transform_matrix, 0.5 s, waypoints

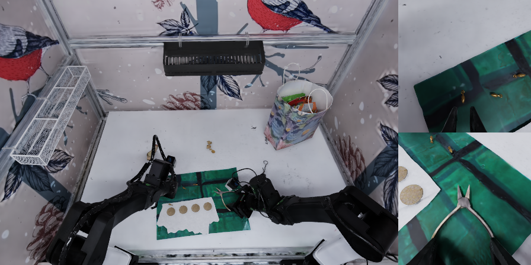R 248 -70 18, 41 59 -70, 82 -58 -1, 64. L 307 181 43, 53 -19 -83, -33 -94 0, 16. Camera -123 64 886, 64 0 -77, -2 -100 -1
right matrix: 0.406 0.817 0.409 0.248 0.569 -0.576 0.587 -0.070 0.715 -0.006 -0.699 0.018; gripper: 0.064
left matrix: 0.782 -0.329 0.529 0.307 -0.271 -0.944 -0.187 0.181 0.561 0.003 -0.828 0.043; gripper: 0.016

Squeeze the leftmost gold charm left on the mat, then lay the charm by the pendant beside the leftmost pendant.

right matrix: 0.408 0.815 0.412 0.248 0.567 -0.580 0.585 -0.070 0.715 -0.004 -0.699 0.018; gripper: 0.065
left matrix: 0.789 -0.305 0.534 0.314 -0.250 -0.953 -0.174 0.179 0.561 0.003 -0.828 0.028; gripper: 0.017
